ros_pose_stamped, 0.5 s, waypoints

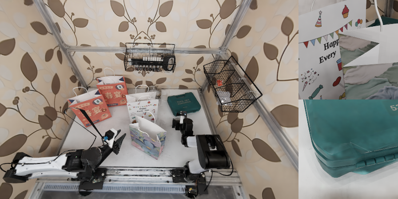R 361 -295 59, 87 0 -49, 0 -100 0, 93. L 157 90 261, 83 -54 -14, -56 -83 -6, 32. Camera -118 -60 891, 63 0 -77, 1 -100 0
right_pose: {position: {x: 0.3613, y: -0.2953, z: 0.0594}, orientation: {x: -0.862, y: 0.001, z: -0.506, w: 0.001}}
right_gripper: {position: 0.0932}
left_pose: {position: {x: 0.1568, y: 0.0898, z: 0.2608}, orientation: {x: 0.716, y: -0.238, z: 0.634, w: 0.170}}
left_gripper: {position: 0.0323}

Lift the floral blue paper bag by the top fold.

left_pose: {position: {x: 0.1341, y: 0.0586, z: 0.2901}, orientation: {x: 0.667, y: -0.277, z: 0.657, w: 0.215}}
left_gripper: {position: 0.0284}
